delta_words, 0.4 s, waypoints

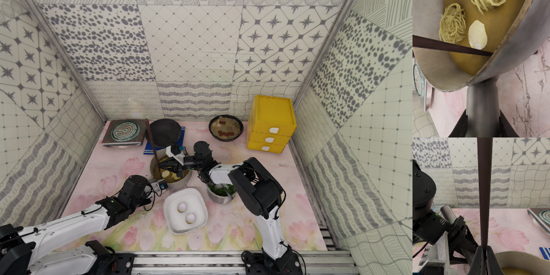R -181 628 363, -99 2 -10, -10 4 99, 6. L -262 743 326, 1 70 72, 33 67 -66, 30. Camera 800, 1 78 63, 100 -1 0

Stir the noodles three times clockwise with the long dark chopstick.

R left 23 up 35 away 36 tipaway 3 cw 1 tipleft 2 close 6 L down 2 near 1 tipnear 1 close 30
